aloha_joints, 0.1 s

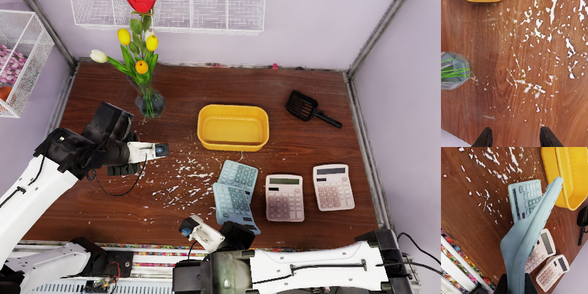R joints 95 85 74 -86 38 30, 80 -72 188, 61 -4 -79, 72 -40 57, 15. L joints -27 72 71 -64 -4 59, 263 184 198, 39 -12 -91, -92 -10 -38, 44. Camera -19 -35 840, 44 -1 -90, 2 -100 2
[-0.471, 1.254, 1.231, -1.115, -0.076, 1.034, 0.48, 1.651, 1.481, 1.295, -1.501, 0.666, 0.526, 0.16]

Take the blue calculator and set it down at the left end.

[-0.518, 1.237, 1.260, -1.117, -0.073, 0.943, 0.50, 1.547, 1.376, 1.340, -1.560, 0.614, 0.630, 0.00]
